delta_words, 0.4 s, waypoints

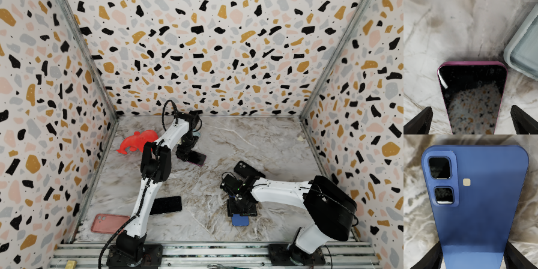R 168 878 293, 1 100 0, 100 -1 1, 71. L -65 862 595, 0 100 -1, 36 1 93, 93. Camera 893, 1 77 64, 100 -1 0

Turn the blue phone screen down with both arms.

R left 1 up 1 away 1 tipaway 0 close 7 L right 1 down 13 near 1 tipaway 0 open 1
